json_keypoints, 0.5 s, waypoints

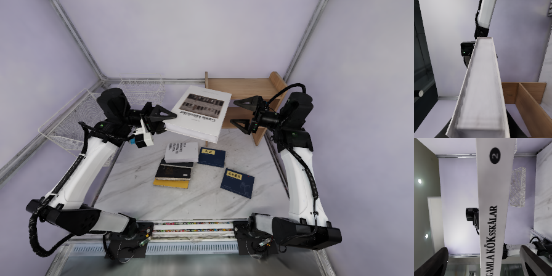R 313 -172 491, 34 94 -1, -2 0 -100, 80. L 273 47 487, -11 -99 -1, 0 1 -100, 36. Camera -56 -61 795, 63 -1 -77, -1 -100 1
{"right": {"points": [272.6, -285.3, 491.3, 313.9, -172.3, 540.6, 311.8, -172.1, 440.7]}, "left": {"points": [286.4, 166.2, 488.0, 272.7, 47.3, 458.7, 272.9, 46.6, 514.6]}}

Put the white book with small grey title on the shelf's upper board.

{"right": {"points": [284.5, -275.4, 491.4, 329.5, -164.7, 542.9, 329.7, -163.7, 442.5]}, "left": {"points": [286.0, 166.0, 487.2, 272.4, 46.9, 475.7, 272.5, 46.6, 495.7]}}
